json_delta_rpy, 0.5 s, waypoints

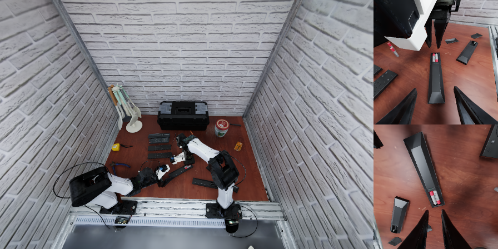R 261 -91 76, -5 6 -100, 97 24 -3, 24. L 190 23 60, 47 -77 -44, -86 -52 -2, 70. Camera -112 -102 932, 63 2 -77, 3 -100 -1

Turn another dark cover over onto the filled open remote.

{"right": {"position": {"x": -0.8, "y": -1.4, "z": 3.0}, "rotation": {"roll": -3.5, "pitch": 2.1, "yaw": -48.6}, "grip": 0.27}, "left": {"position": {"x": -0.5, "y": 13.0, "z": 62.4}, "rotation": {"roll": -4.9, "pitch": -0.2, "yaw": -9.5}, "grip": 0.75}}
